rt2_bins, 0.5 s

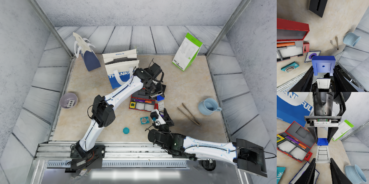R 209 -135 146, 97 -3 -23, 11 -82 56, 35. L 304 -132 133, -21 -56 -80, 12 -83 55, 44. Camera 0 0 850, 43 0 -90, 0 -100 0

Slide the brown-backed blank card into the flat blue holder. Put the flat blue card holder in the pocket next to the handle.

0 135 128 126 128 128 128 255 128 128 128 128 129 129 255
